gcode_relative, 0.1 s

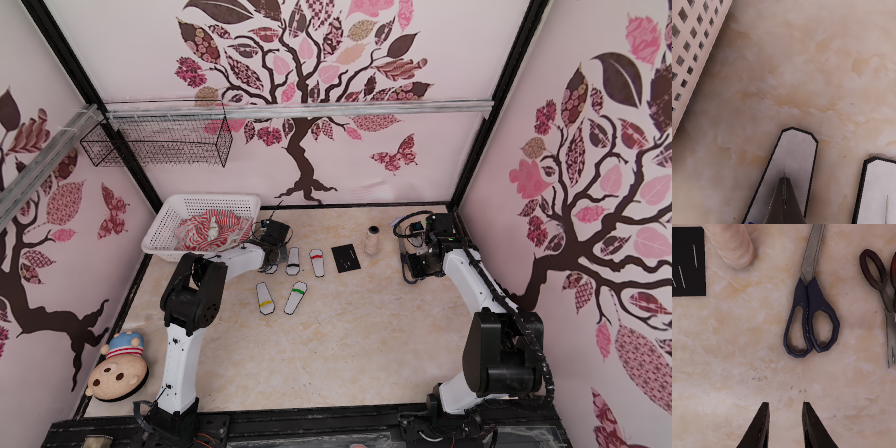R 357 -302 138, 41 7 -91, 19 -98 0, 26. L 509 146 17, 58 12 -80, 19 -98 -1, 0. Camera -128 -49 894, 66 -3 -75, -4 -100 0

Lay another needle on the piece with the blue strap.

T1 G91 G1 X0.0 Y0.0 Z0.0 A0.0 B0.0 C0.0 S26.2
